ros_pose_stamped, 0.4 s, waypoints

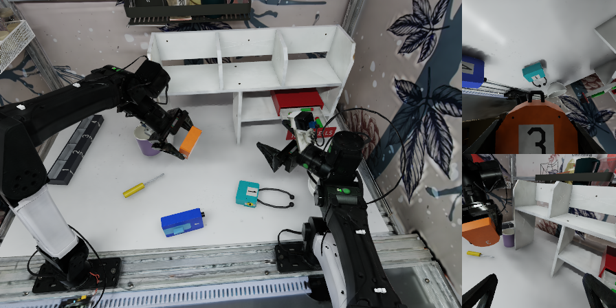R 231 -213 239, 76 65 -2, 65 -75 10, 95. L 260 12 194, -12 -62 -78, 83 -49 26, 70. Camera -227 -69 712, 65 -5 -76, -8 -100 -1
right_pose: {position: {x: 0.2305, y: -0.2126, z: 0.2395}, orientation: {x: -0.655, y: -0.282, z: -0.668, w: 0.212}}
right_gripper: {position: 0.0949}
left_pose: {position: {x: 0.2598, y: 0.0119, z: 0.1943}, orientation: {x: 0.838, y: 0.432, z: -0.206, w: 0.263}}
left_gripper: {position: 0.0699}

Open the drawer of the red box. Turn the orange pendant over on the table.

right_pose: {position: {x: 0.2272, y: -0.1546, z: 0.2521}, orientation: {x: -0.590, y: -0.322, z: -0.699, w: 0.245}}
right_gripper: {position: 0.0962}
left_pose: {position: {x: 0.2487, y: 0.0022, z: 0.2346}, orientation: {x: 0.802, y: 0.415, z: -0.270, w: 0.333}}
left_gripper: {position: 0.0286}
